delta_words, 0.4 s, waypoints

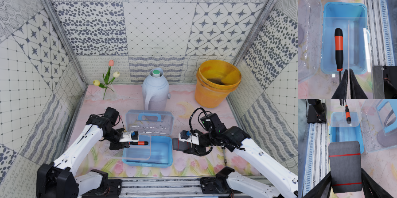R 185 711 285, -64 77 9, 10 -3 99, 54. L -110 748 298, 49 87 -5, -5 -3 -100, 2. Camera 885, 0 77 63, 100 0 0

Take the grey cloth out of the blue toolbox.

R right 39 up 4 near 1 cw 3 tipleft 5 close 13 L right 56 up 5 away 7 tipaway 3 ccw 1 tipright 1 close 2
